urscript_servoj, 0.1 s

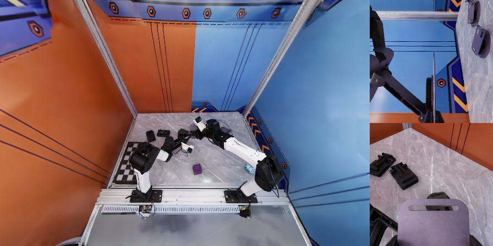R joints 33 91 67 -6 -10 -6, 385 -16 221, 62 63 -47, 72 -70 1, 59. L joints -28 108 38 70 25 90, 375 21 154, 60 -80 0, 0 0 -100, 2. Camera -114 55 885, 64 0 -76, 0 -100 0
servoj([0.5728, 1.5843, 1.1764, -0.1058, -0.1753, -0.0960]) # right
rq_move(95) # right
servoj([-0.4899, 1.8924, 0.6648, 1.2228, 0.4376, 1.5761]) # left
rq_move(249) # left

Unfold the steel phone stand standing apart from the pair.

servoj([0.5614, 1.5591, 1.0951, 0.1118, -0.2285, -0.0676]) # right
rq_move(139) # right
servoj([-0.4971, 1.8895, 0.6591, 1.1990, 0.4547, 1.5826]) # left
rq_move(255) # left
